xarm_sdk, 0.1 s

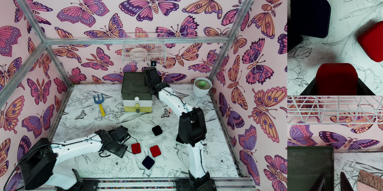R 574 -101 251, 89 -3 -46, -4 -100 1, 26. L 183 103 50, 19 -10 -98, -46 -89 1, 55. Camera -119 -44 907, 64 0 -77, -1 -100 -1
right.set_servo_cartesian([574.3, -101.1, 251.1, 179.2, -62.4, -1.3])
right.set_gripper_position(240)
left.set_servo_cartesian([182.9, 102.8, 49.8, 179.6, -12.4, -27.3])
left.set_gripper_position(500)

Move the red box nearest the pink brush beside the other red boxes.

right.set_gripper_position(236)
left.set_servo_cartesian([184.0, 100.7, 22.2, 179.8, -11.7, -27.4])
left.set_gripper_position(123)
